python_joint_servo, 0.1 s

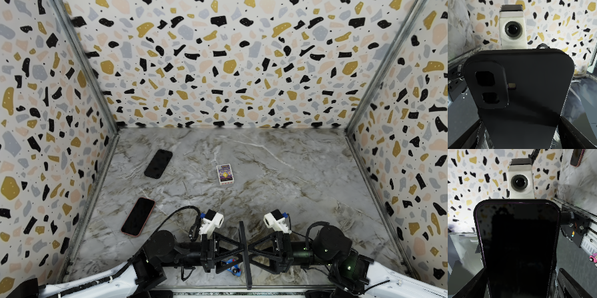R joints 58 39 16 21 -33 91, 71 -21 244, 0 100 -3, -2 -3 -100, 74. L joints -58 45 12 39 32 -93, 71 15 247, -1 -100 8, 0 8 100, 74. Camera -138 62 889, 65 -1 -76, 0 -100 1
right.servo_j([1.007, 0.686, 0.286, 0.364, -0.577, 1.589])
right.gripper.move(0.074)
left.servo_j([-1.007, 0.792, 0.201, 0.678, 0.563, -1.630])
left.gripper.move(0.074)

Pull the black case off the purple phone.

right.servo_j([0.994, 0.691, 0.296, 0.369, -0.601, 1.589])
right.gripper.move(0.073)
left.gripper.move(0.060)
